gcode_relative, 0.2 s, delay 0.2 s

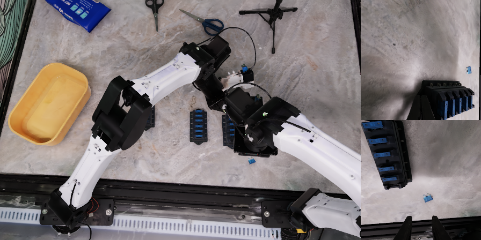R 167 -168 80, 1 -6 -100, -9 -99 6, 24. L 295 -127 19, -40 -57 -72, -83 -12 55, 0. Camera -2 -5 845, 31 3 -95, 1 -100 -3

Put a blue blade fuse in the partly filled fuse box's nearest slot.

T1 G91 G1 X-4.8 Y-4.0 Z-10.3 A0.6 B0.5 C4.7 S36.3
